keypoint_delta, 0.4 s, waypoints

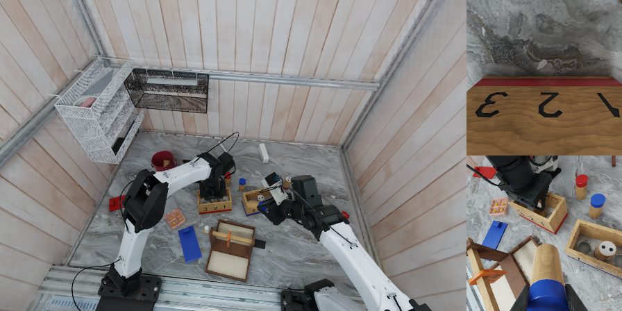R 112 677 345, -62 66 43, 73 27 63, 30. L -67 823 448, 0 100 0, 99 0 14, 29. Camera 880, 1 77 64, 100 -2 0

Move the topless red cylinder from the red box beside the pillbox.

R500500500508503507492497493 L493402496483501489504498499
